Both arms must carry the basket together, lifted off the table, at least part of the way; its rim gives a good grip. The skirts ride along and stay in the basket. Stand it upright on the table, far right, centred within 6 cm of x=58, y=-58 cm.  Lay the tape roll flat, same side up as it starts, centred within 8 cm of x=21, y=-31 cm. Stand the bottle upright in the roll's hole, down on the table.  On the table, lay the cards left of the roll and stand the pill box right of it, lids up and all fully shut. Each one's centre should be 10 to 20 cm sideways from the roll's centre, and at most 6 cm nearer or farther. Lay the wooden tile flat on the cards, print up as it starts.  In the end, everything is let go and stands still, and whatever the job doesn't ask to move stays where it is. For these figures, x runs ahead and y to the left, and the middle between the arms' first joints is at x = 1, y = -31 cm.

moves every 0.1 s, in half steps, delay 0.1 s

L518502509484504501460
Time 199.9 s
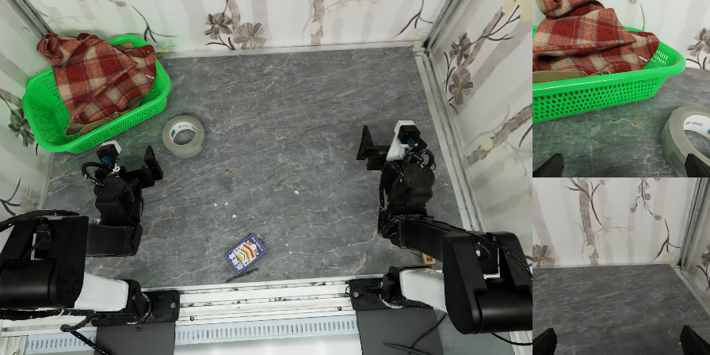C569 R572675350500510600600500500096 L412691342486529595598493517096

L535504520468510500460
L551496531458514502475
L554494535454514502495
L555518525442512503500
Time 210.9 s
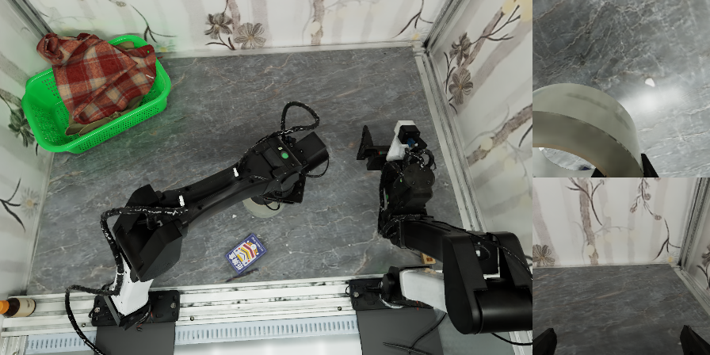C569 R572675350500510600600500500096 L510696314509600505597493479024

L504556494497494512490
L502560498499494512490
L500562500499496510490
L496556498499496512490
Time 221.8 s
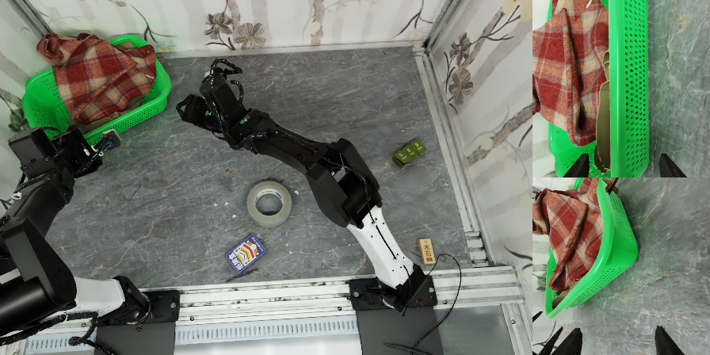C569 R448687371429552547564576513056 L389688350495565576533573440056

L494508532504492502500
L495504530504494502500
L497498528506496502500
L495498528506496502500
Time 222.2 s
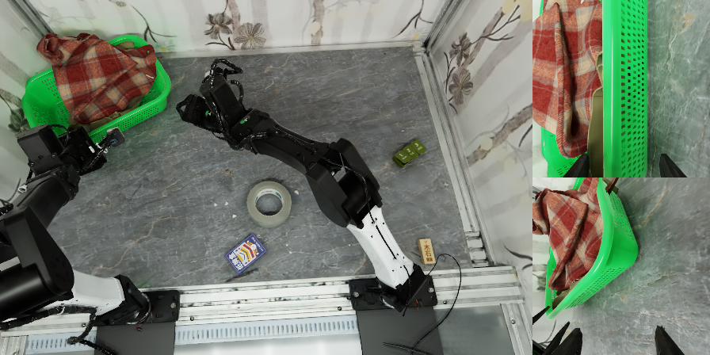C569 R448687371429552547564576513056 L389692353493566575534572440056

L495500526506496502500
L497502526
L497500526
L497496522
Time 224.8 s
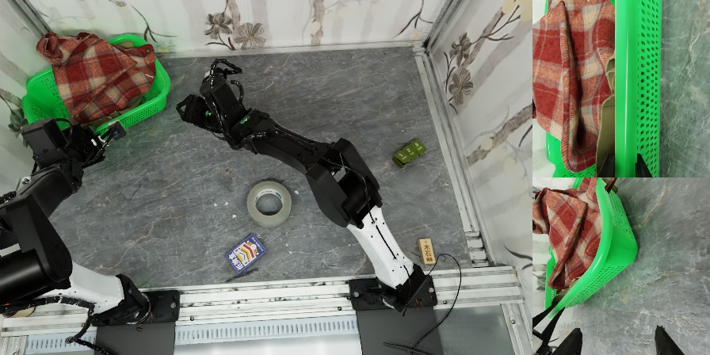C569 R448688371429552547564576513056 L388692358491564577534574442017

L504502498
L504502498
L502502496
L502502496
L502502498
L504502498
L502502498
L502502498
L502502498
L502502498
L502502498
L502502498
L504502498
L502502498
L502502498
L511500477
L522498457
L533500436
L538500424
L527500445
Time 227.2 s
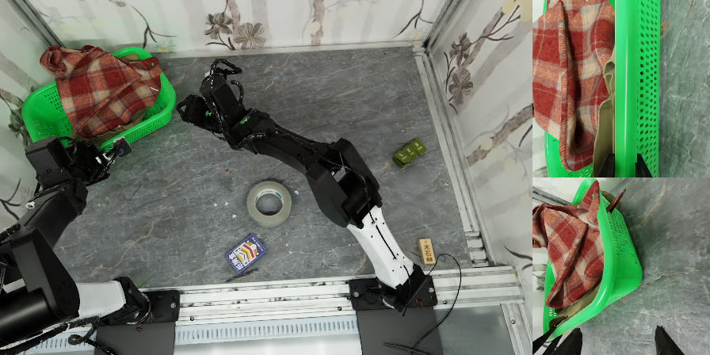C569 R448688371429552547564576513056 L394692344491565575535573441017

L517500473
L515500477
L515500477
L515498477
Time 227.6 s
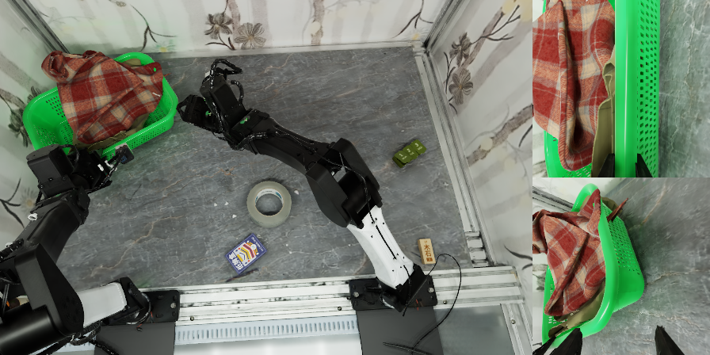C569 R448688371429552547564576513056 L395692341491565575535573441017

L515498479
L515498481
L513500483
L509498488
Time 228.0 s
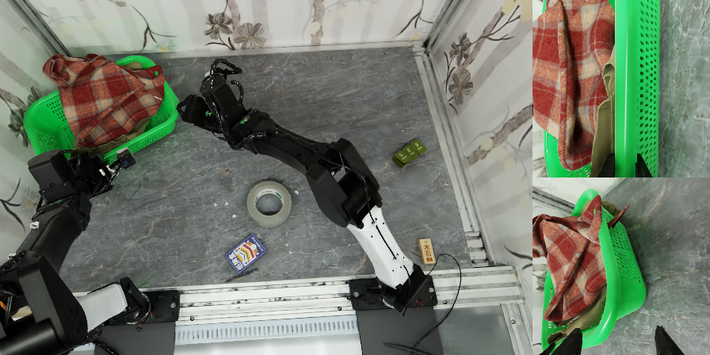C569 R448688371429552547564576513056 L397691338492565575535573441017

L506500492
L506498496
L506500496
L506500496
L506500496
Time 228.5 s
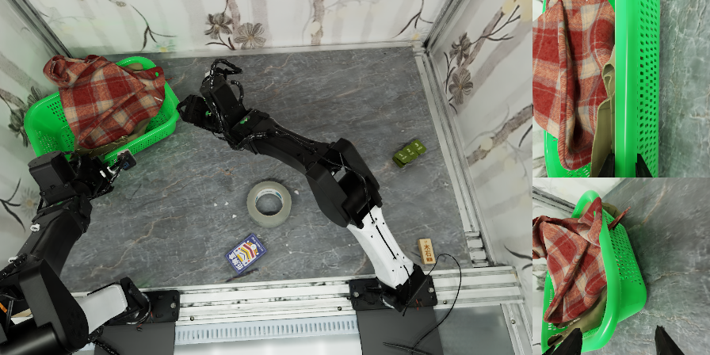C569 R448688371429552547564576513056 L397691338492565575535572441017

L504498496
hold
L502496502
L502496504
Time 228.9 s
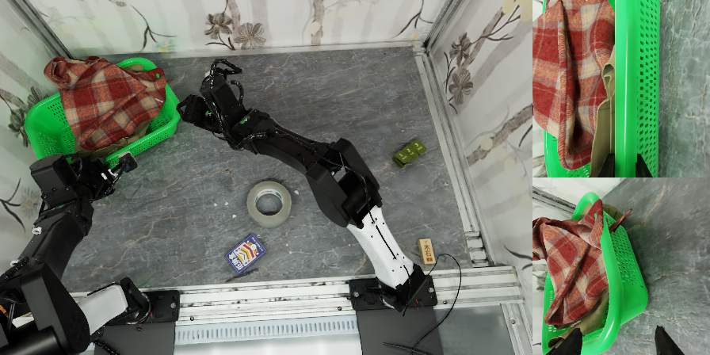C569 R448688371429552547564576513056 L398692337491565575535573441017

L500496504
L500496504
L500496504
L500496504
L500496504
L500496504
L500496504
L500496504
L500496504
L500496504
L500496504
L500496504
L500496504
L500496504
L500496502
R483506511500496500500 L500496502
R471510523500494500500 L500496502
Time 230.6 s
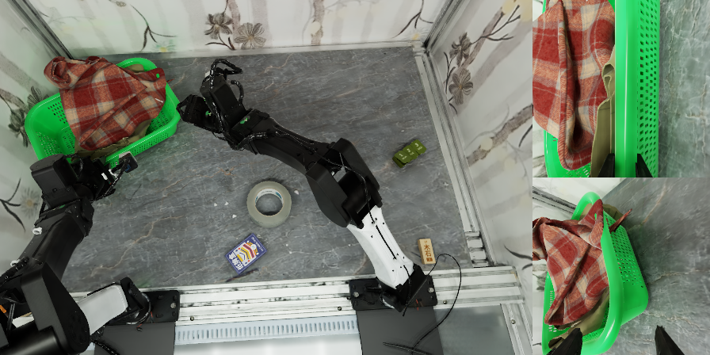C569 R448688371429552547564576513056 L398692337491565576535573441017

R469506522502494502500 L500496502
R471504517 L500496502
R475496511 L500496502
R473486515 L500496502
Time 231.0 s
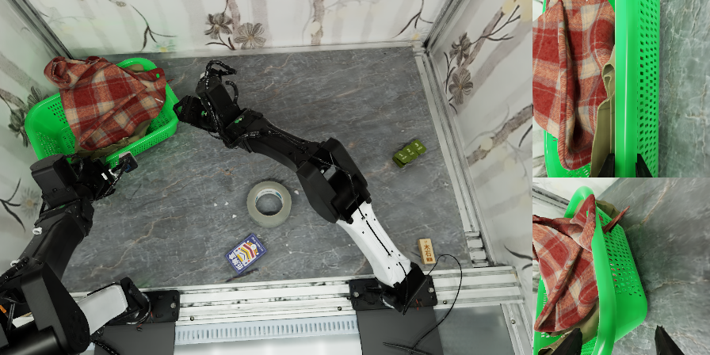C569 R444692374428552546564576514056 L398692337491565576535573441017

R480488509 L500496502
R484494505 L500496502
R486498505 L500496502
R486498507 L500496502
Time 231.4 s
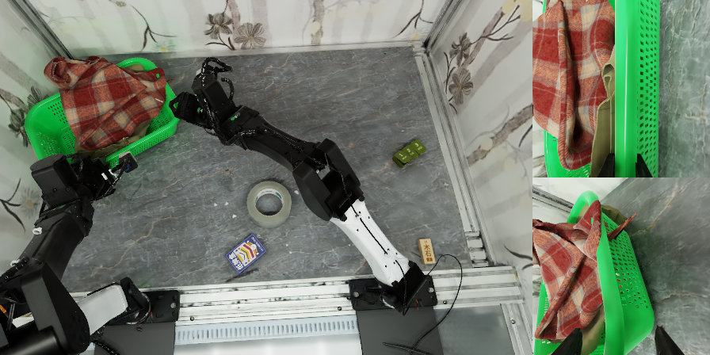C569 R441693377427551547563576515056 L398692337491565576535573441017

R484498505 L500496502
R484496505
R488492501
R492490498
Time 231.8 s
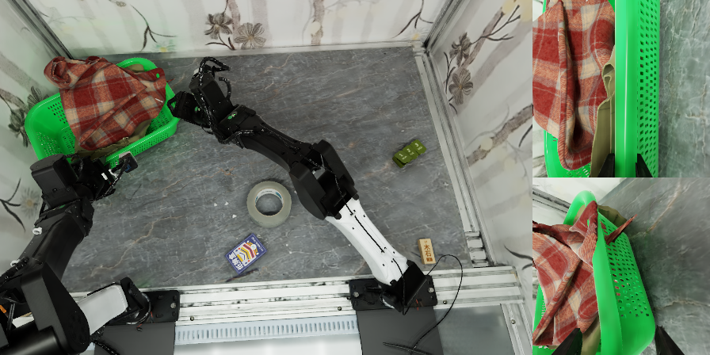C569 R439694378427551547563576515056 L398692337491565576535573441017

R496488496
R496486496
R494486496
R494486496
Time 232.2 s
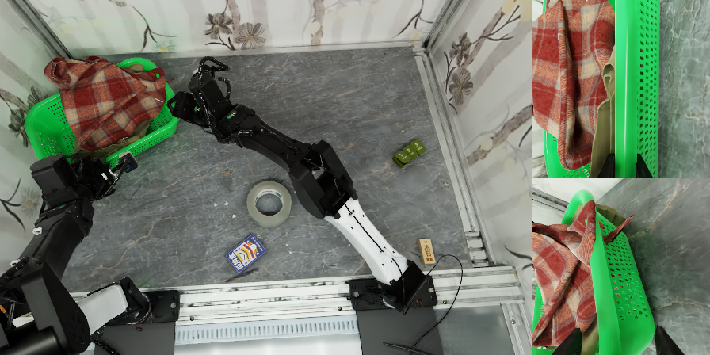C569 R439694379428551546563576514056 L398692337491565576535573441017

R494490496500498500460
R498498496498498500460
R500502498498498500463
R498500498500498500482
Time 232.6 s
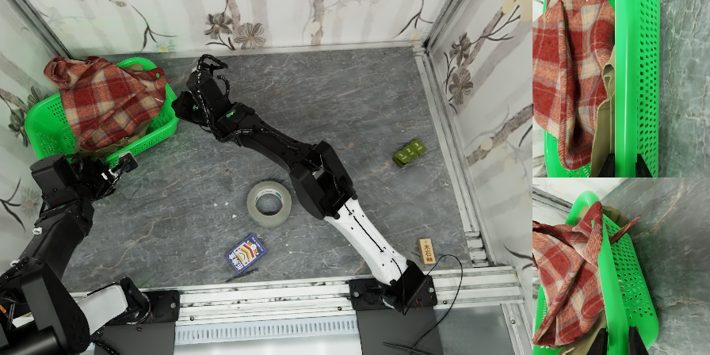C569 R439693378428552546564576515017 L398692337491565576535573441017

R498500498498498500483
R498502498498500502483
hold
R498502496
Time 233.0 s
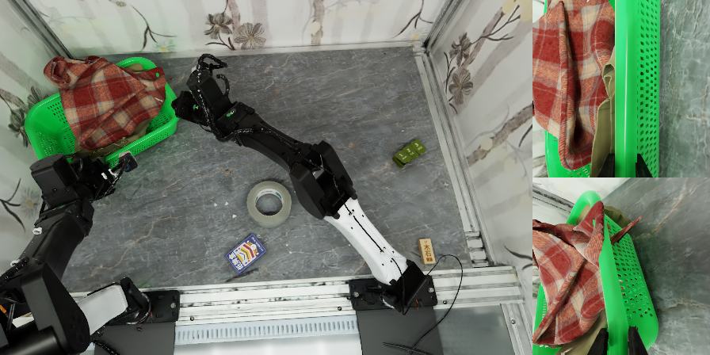C569 R439693379427551546564575516017 L398692337491564576535573442017

R498502496
R498502496
R498502496
R500502496
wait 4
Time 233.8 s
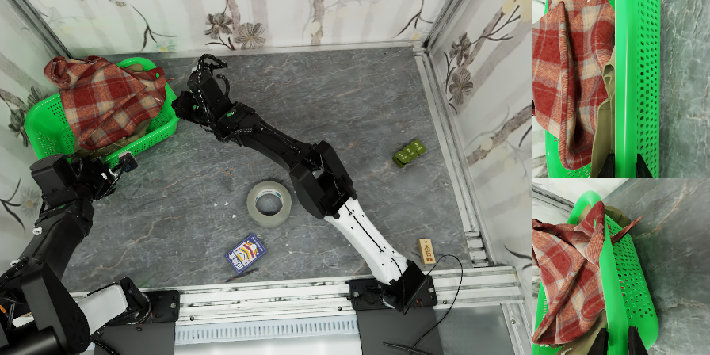C569 R439693379427551546563576516017 L398692337491564576535573442017

R514464495 L512462497
R528426491 L526426493
R554414493 L548412496
R576406498504506500490 L566408507504504500490
R576406504510506501490 L563418519508506500490
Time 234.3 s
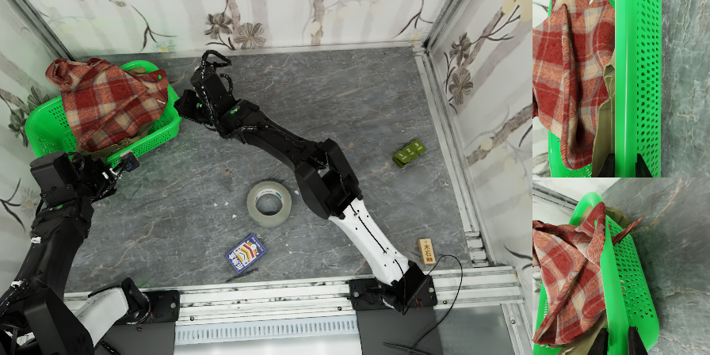C569 R445689376427555542564576511017 L404685334492568573535570438017

R578416510514508503490 L563432527510506501490
R577424514518506503490 L563442531510506504490
R579430516522506505490 L562448533512506507490
R581432518524506505490 L564450535514506507490
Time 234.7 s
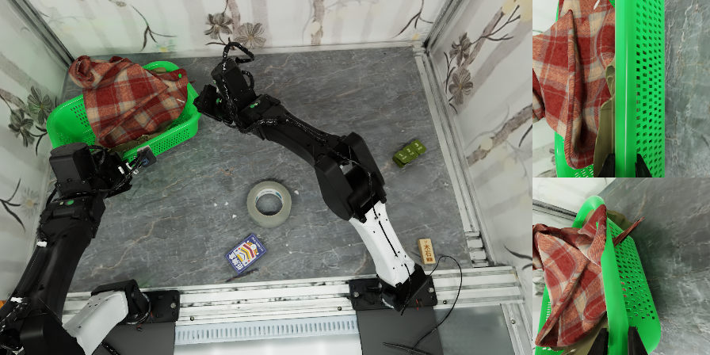C569 R457687376431558543565575505016 L415683336497569572534569436017

R581434520524506505490 L564454537514504507490
R579436522526506503490 L562454539514504507490
R583436524526508503490 L566456543514504505490
R585436524528508503490 L568458545514506505490
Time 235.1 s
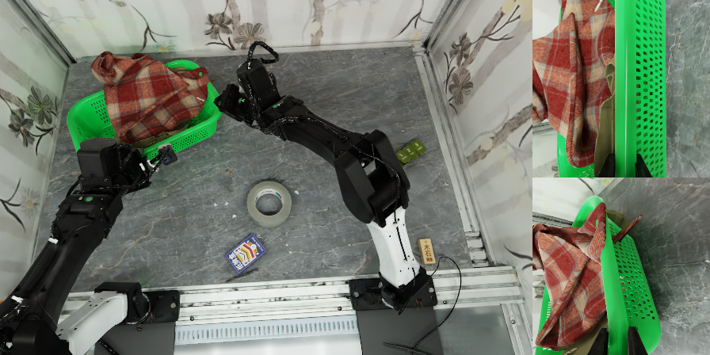C569 R472686376432558545565576500016 L428681338501569572530569434017

R581436522528506503490 L566460545514504505490
R583436524528506501490 L568460545514504505490
R587436524528506501490 L570462546516504505490
R583438524528506501490 L566462545516504505490
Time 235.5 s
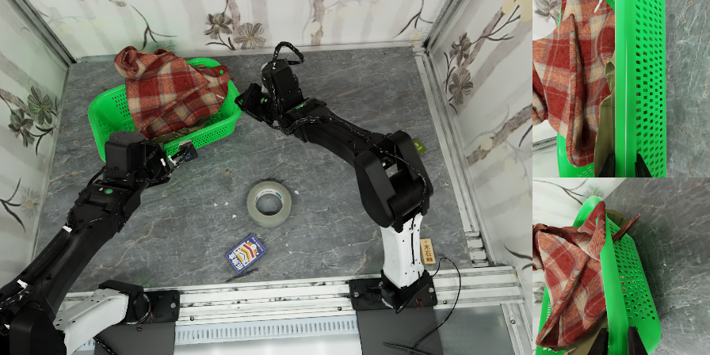C569 R484686377434558548565576497016 L439681340504569572527569433016

R585438524528506499490 L570462548516504503490
R589438526528506499490 L572462548516504503490
R585440524528506499490 L570462548516504505490
R587440522528506499490 L572462546516504505490
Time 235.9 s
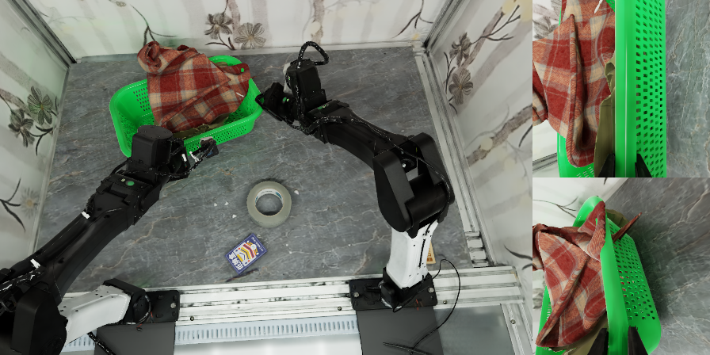C569 R498686377437558551565576494016 L451681343508569572524569431016

R589440522530506500490 L574464546516504505490
R585442524530506500490 L570464546516504503490
R585442522530506498490 L572464546516504503490
R587442524528506497490 L574466546516502503490
